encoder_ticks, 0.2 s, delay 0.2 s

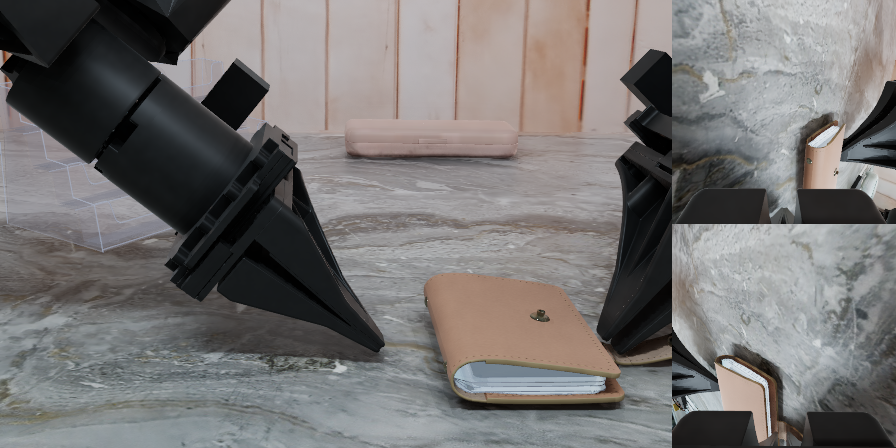R joints 0 99 46 -39 -43 -1, 205 -191 16, -3 68 -73, -1 -73 -68, 7. L joints -44 111 51 11 32 -60, 200 -64 16, 2 -77 -64, 3 -64 77, 0. Camera -190 -52 187, 96 0 -29, 0 -100 0
2050,3173,2573,1600,1561,2039,7,1543,3308,2627,2174,2414,1370,0

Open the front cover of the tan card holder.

2056,3179,2573,1610,1575,2035,10,1543,3305,2627,2173,2421,1370,0
